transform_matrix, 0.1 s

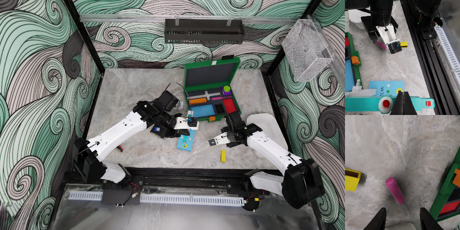R 235 -212 71, 35 6 -94, 87 34 35, 46. L 173 2 233, -11 -70 -71, -98 20 -5, 0. Camera -159 45 956, 50 3 -86, 3 -100 -1
right matrix: -0.339 0.874 0.347 0.235 0.939 0.339 0.062 -0.212 -0.063 0.347 -0.936 0.071; gripper: 0.046
left matrix: -0.171 -0.979 -0.107 0.173 -0.686 0.197 -0.700 0.002 0.707 -0.047 -0.706 0.233; gripper: 0.000

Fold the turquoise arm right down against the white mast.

right matrix: -0.446 0.849 0.282 0.222 0.867 0.488 -0.097 -0.213 -0.219 0.201 -0.955 0.079; gripper: 0.044
left matrix: -0.165 -0.979 -0.117 0.170 -0.692 0.200 -0.694 0.003 0.703 -0.034 -0.710 0.231
